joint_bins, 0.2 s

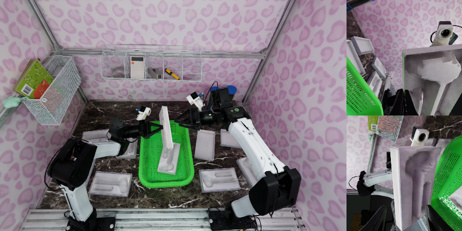R joints 11 85 83 -47 -64 23, 305 -83 337, 11 93 -34, 32 -35 -88, 53. L joints -22 109 54 69 64 -83, 347 -3 248, 5 -99 11, -33 9 94, 1. Camera -109 -32 876, 64 -4 -77, -5 -100 1

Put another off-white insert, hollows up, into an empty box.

128 128 128 128 128 128 151 128 128 128 128 128 128 0
